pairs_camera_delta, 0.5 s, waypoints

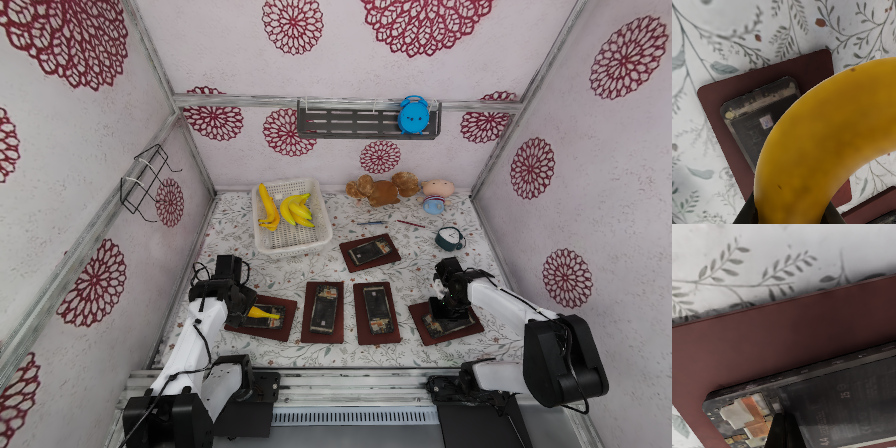R 321 294 861, -2 63 78, 100 2 1, 0. L -264 245 805, -4 41 91, 41 -83 39, 31. Camera 876, 2 -64 -77

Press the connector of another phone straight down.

R: position x=+1 y=+9 z=+6 rotation rx=-3.9 ry=+0.5 rz=-0.4 | L: position x=+11 y=-74 z=-27 rotation rx=-0.6 ry=+8.4 rz=+13.4 grip=-31
